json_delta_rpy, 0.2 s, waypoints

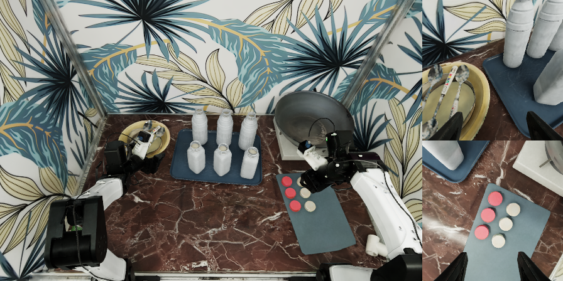R 293 -281 178, 35 11 -93, 50 -86 8, 58. L 429 258 136, 79 -46 -42, -52 -85 -4, 74. Camera -97 51 884, 61 -1 -79, 0 -100 1

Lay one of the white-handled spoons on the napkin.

{"right": {"position": {"x": 26.7, "y": 3.6, "z": 49.7}, "rotation": {"roll": 7.3, "pitch": -10.9, "yaw": -9.2}, "grip": 0.64}, "left": {"position": {"x": -2.2, "y": 31.3, "z": -2.6}, "rotation": {"roll": 3.3, "pitch": 10.0, "yaw": 3.7}, "grip": 0.82}}
